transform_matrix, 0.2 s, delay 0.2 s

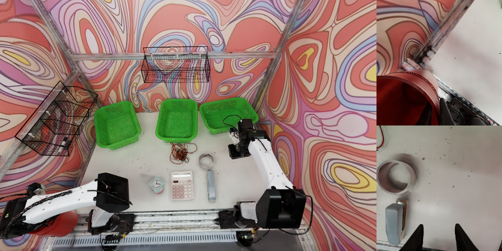R 266 -304 168, 24 5 -97, 17 -99 -1, 40. L 38 475 190, 41 31 -86, 60 -80 -1, 9. Camera -122 -65 881, 64 0 -77, -2 -100 -1
right matrix: 0.955 0.167 0.243 0.266 0.160 -0.986 0.049 -0.304 0.248 -0.008 -0.969 0.168; gripper: 0.040
left matrix: 0.688 0.599 0.408 0.038 0.511 -0.800 0.314 0.475 0.515 -0.007 -0.857 0.190; gripper: 0.009

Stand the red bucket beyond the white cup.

right matrix: 0.955 0.167 0.245 0.266 0.160 -0.986 0.049 -0.304 0.249 -0.008 -0.968 0.168
left matrix: 0.741 0.504 0.443 0.080 0.437 -0.864 0.252 0.433 0.510 0.007 -0.860 0.193; gripper: 0.000
